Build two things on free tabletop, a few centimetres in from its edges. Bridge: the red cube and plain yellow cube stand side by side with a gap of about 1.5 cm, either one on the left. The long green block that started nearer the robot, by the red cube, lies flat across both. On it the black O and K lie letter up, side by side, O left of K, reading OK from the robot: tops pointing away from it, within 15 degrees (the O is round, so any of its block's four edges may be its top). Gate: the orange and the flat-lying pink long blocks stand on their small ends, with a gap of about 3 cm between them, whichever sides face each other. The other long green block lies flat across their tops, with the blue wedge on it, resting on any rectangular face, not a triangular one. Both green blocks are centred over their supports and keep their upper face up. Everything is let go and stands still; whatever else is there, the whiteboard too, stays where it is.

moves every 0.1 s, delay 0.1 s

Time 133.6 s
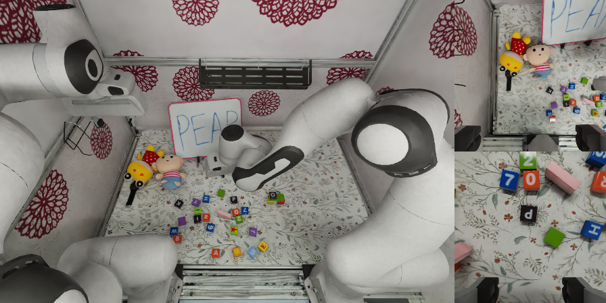C550 R505692375499599512403502477052e581567320 L425609363500600500600500502078e443564245

R455510490503482503500
R458509492503483502500
R456511490502483503500
R454511490502482503500
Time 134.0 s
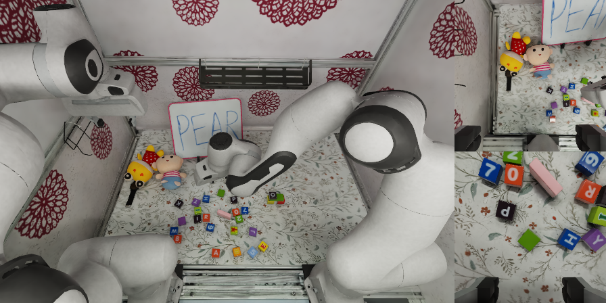C550 R494695371495599515408502460052e577571324 L425609363500600500600500502078e443564245

R458511491502483503500
R456512491502482503500
R455513490502480503500
R458512492502481503500
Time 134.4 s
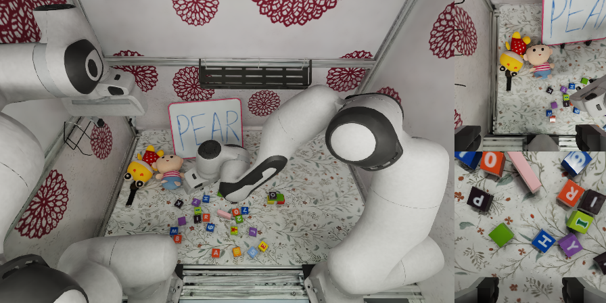C550 R482698366491598517416501446052e572575328 L425609363500600500600500502078e443564245

R456513491502480504500
R454514491502479504500
R457513493502481504500
R455515492502480504500
